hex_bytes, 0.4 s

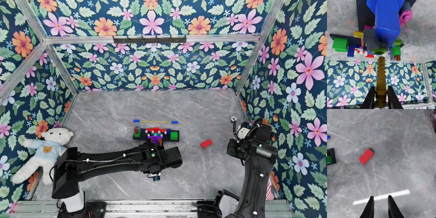R 293 704 331, -6 87 48, 95 20 -25, 20. L -66 726 345, -15 70 70, -98 -1 -20, 20. Camera 883, -1 78 62, 100 1 0

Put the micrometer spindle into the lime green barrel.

800800800800800800C9E80D80480E800800800E96
